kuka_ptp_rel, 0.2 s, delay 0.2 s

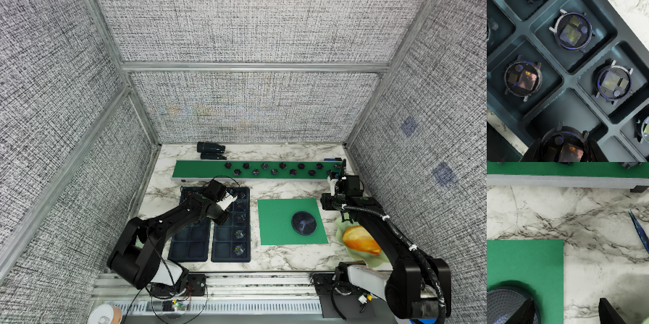R joints 0 67 43 -33 0 1, 297 -304 114, 55 0 -84, 0 -100 0, 52. L joints -27 82 45 -32 6 14, 257 151 55, 26 -25 -93, -68 -74 1, 36. Camera -131 69 885, 64 -1 -77, -1 -100 1

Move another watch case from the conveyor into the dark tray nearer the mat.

R: GRIP(52.0)
L: PTP_REL {A1 0.06, A2 0.00, A3 0.05, A4 -0.07, A5 0.15, A6 -0.02}
L: GRIP(25.4)
